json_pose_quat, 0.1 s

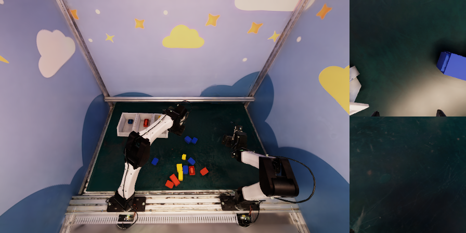R 369 -350 63, 76 -20 -62, -27 -96 -1, 97. L 398 26 109, 24 -12 -96, -48 -88 -1, 50. Camera -113 48 908, 63 -1 -78, -1 -100 0
{"right": {"position": [0.369, -0.350, 0.063], "rotation": [0.053, 0.890, -0.126, 0.434], "gripper": 0.097}, "left": {"position": [0.398, 0.026, 0.109], "rotation": [0.030, 0.960, -0.246, 0.133], "gripper": 0.050}}

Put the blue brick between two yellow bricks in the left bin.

{"right": {"rotation": [0.053, 0.890, -0.126, 0.435]}, "left": {"position": [0.386, 0.001, 0.112], "rotation": [0.043, 0.945, -0.287, 0.149]}}
